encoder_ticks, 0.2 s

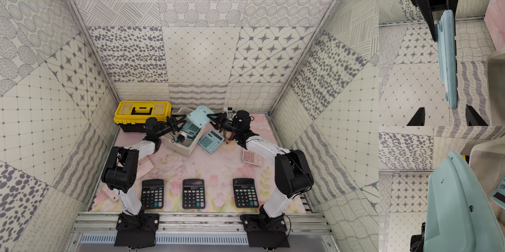R joints 18 100 67 25 -37 82, 456 -51 263, 56 82 -11, -2 -12 -99, 28. L joints -12 103 58 50 47 91, 448 89 257, 52 -85 6, 8 -3 -100, 45. Camera -116 55 883, 64 1 -77, 1 -100 0
2255,3191,2813,2336,1621,2977,28,1913,3222,2706,2613,2583,3083,45

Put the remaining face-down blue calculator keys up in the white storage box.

2255,3191,2813,2336,1621,2977,0,1870,3221,2634,2713,2465,3011,46
